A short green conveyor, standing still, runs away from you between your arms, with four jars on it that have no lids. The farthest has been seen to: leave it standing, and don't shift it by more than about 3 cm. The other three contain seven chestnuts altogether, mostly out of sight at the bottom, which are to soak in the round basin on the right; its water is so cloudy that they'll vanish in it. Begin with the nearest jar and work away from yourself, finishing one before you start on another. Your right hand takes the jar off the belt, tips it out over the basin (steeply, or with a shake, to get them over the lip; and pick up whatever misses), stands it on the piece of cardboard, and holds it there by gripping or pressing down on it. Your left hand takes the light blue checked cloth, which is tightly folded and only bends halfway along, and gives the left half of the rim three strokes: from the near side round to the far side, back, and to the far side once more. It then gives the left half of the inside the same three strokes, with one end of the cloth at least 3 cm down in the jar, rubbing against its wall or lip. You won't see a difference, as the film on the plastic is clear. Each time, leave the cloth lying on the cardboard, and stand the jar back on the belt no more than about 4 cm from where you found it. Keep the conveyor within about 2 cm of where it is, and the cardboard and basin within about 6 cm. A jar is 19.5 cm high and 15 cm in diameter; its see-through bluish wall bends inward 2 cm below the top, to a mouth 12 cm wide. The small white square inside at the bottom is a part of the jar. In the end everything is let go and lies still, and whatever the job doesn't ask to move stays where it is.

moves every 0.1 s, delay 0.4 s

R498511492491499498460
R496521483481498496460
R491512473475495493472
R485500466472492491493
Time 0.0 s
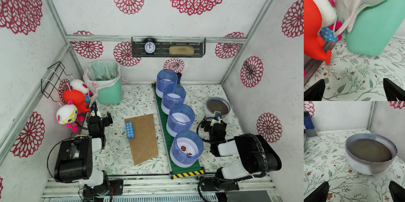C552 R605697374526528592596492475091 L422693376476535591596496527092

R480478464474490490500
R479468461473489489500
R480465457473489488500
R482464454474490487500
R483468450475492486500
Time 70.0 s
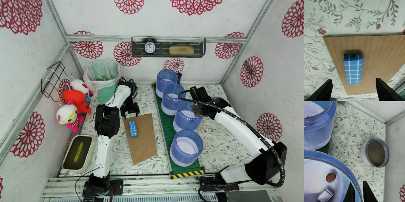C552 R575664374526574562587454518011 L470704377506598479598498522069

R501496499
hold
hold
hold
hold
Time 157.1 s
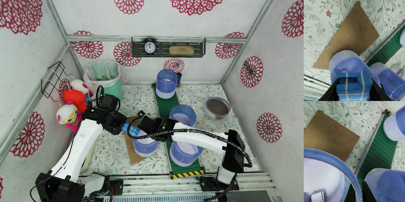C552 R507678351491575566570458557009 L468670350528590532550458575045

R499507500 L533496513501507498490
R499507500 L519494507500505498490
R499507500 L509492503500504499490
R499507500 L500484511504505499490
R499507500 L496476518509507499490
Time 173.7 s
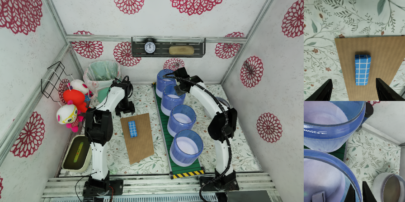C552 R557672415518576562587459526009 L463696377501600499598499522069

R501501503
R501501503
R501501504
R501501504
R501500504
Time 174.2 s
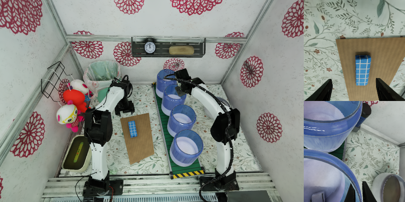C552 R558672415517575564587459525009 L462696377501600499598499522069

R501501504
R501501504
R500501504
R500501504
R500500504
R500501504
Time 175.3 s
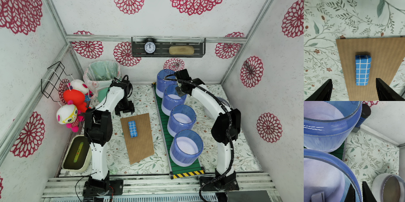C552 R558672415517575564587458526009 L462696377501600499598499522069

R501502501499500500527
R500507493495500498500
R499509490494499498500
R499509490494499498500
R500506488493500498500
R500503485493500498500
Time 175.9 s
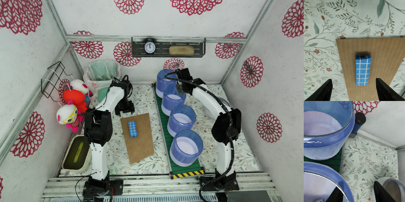C552 R558670418516571568588459522045 L462696377501600499598499522069

R497494481494500498500
R494484477496500499500
R497469476497501499500
R502457476
R520447482501505501500
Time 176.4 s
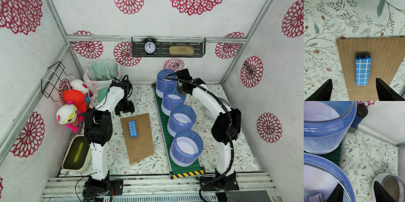C552 R560673414519576563587458525045 L462696377501600499598499522069

R535446485502508501500
R555451489502512501500
R572456492503516501500
R581466492503518501500
R581471492503518501500
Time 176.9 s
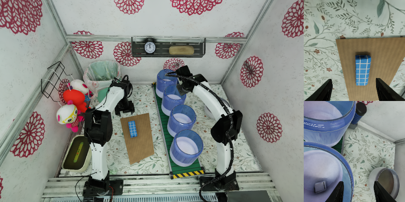C552 R560663410520577561587458524045 L462696377501600499598499522069

R578475492504518501500
R576477492504518500500
R576480491504517500500
R576480491504517500500
R569484492503516500500
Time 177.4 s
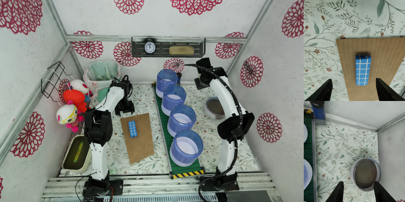C552 R596655411536577553591458500045 L462696377501600499598499522069

R562487494502514500500
R543495497500510500500
R529502498499506500500
R512503498498503500500
R503499498
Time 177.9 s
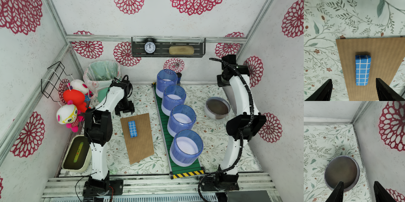C552 R625649410547574548588459477045 L462696377501600499598499522069

R500498498
R500498498
R500498497
R500498498
R500498498
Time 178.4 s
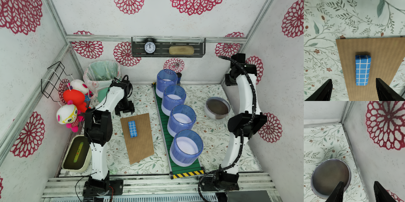C552 R632650410550574545587459472045 L462696377501600499598499522069

R500498499
hold
hold
hold
hold
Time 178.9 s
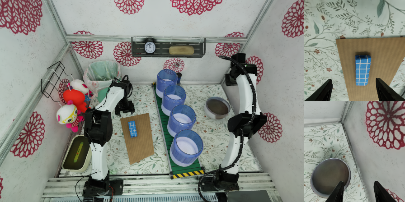C552 R632650409550574544587458472045 L462696377501600499598499522069

hold
hold
hold
hold
hold
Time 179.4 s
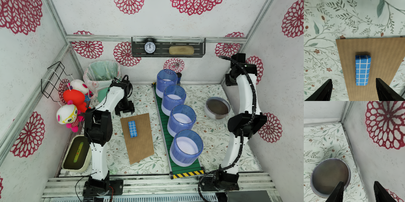C552 R632650409550574544587458472045 L462696377501600499598499522069

hold
hold
hold
hold
hold
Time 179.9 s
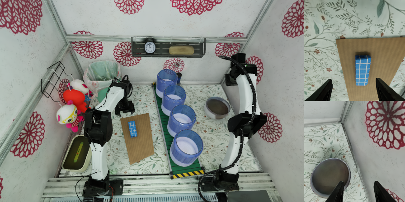C552 R632650409550574544587458472045 L462696377501600499598499522069

done
